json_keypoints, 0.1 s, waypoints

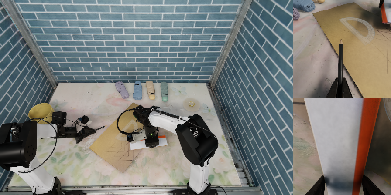R 260 -112 48, -1 -4 -100, 99 13 -1, 58. L 323 207 46, 33 -78 -53, -92 -39 2, 7. Camera -140 -72 862, 66 -2 -75, -2 -100 1
{"right": {"points": [260.6, -106.3, 168.2, 220.9, -116.5, 48.8, 298.8, -106.6, 47.9]}, "left": {"points": [283.7, 301.5, 109.6, 310.6, 202.3, 46.3, 335.0, 212.7, 45.9]}}

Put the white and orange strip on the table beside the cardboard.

{"right": {"points": [277.6, -189.0, 181.4, 243.0, -201.6, 61.5, 313.2, -179.5, 61.5]}, "left": {"points": [284.4, 301.9, 109.6, 313.9, 203.8, 46.3, 332.3, 211.6, 45.9]}}
